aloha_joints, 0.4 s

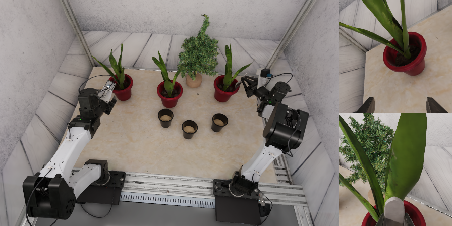R joints -21 110 59 49 -59 1, 489 -346 228, 80 60 -1, 60 -80 -5, 18. L joints 1 53 35 -8 -1 30, 327 315 227, 91 3 -42, -18 -87 -46, 54. Camera -174 -5 881, 55 3 -84, 7 -100 1
[0.012, 0.919, 0.618, -0.145, -0.023, 0.518, 0.57, -0.375, 1.914, 1.030, 0.847, -1.035, 0.012, 0.19]

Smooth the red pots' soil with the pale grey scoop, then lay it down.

[0.012, 0.919, 0.618, -0.145, -0.023, 0.518, 0.57, -0.380, 1.879, 1.043, 0.821, -1.058, 0.015, 0.04]
